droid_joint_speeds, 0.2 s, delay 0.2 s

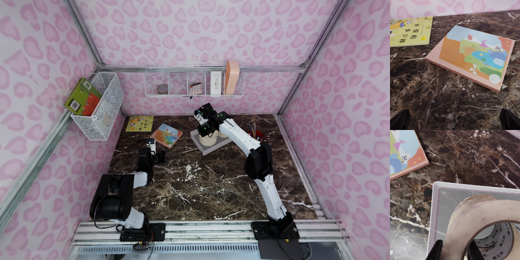R joints 33 137 134 -57 0 0, 489 16 128, 42 27 -87, 55 -84 0, 25. L joints -2 89 27 35 -1 3, 398 292 74, 89 -1 -46, -4 -100 -6, 92. Camera -106 63 879, 63 0 -78, -1 -100 -1

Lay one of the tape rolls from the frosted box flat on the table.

[0.00, -0.01, 0.00, 0.00, 0.00, 0.00, 0.78, 0.00, 0.00, 0.00, 0.00, 0.00, 0.00, 0.00]
